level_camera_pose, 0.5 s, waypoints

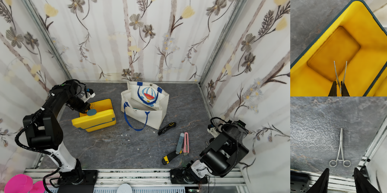R 439 824 273, 0 100 -1, 97 0 23, 44. L -343 748 469, 31 95 9, 85 -24 -47, 8. Camera 891, 2 78 63, 100 -2 0
R610706318500600499597500523044 L414687367531595509585476453008

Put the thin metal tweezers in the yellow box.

R610706318500600499597500523045 L422710372532594513536501407000
